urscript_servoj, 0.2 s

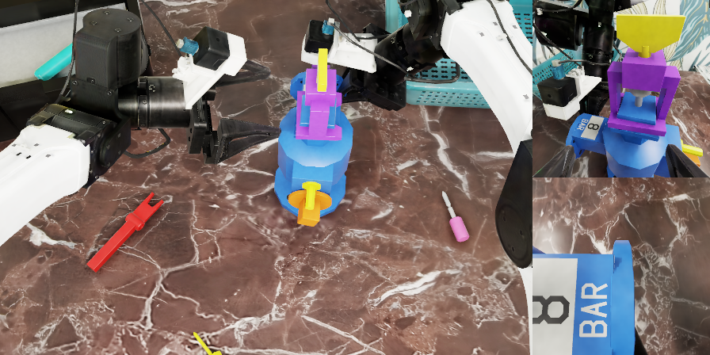R joints 13 135 122 -65 -32 -67, 469 -97 97, 4 56 -83, 99 -10 -3, 9. L joints -20 106 69 10 60 22, 391 9 207, 12 -97 -22, -99 -13 3, 79. Camera 7 -2 857, 41 1 -91, 0 -100 -1
servoj([0.2344, 2.3588, 2.1280, -1.1272, -0.5507, -1.1645]) # right
rq_move(231) # right
servoj([-0.3507, 1.8530, 1.2095, 0.1808, 1.0433, 0.3899]) # left
rq_move(40) # left

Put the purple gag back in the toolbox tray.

rq_move(255) # right
servoj([-0.3317, 1.9801, 1.3994, -0.0933, 1.2722, 0.6642]) # left
rq_move(36) # left
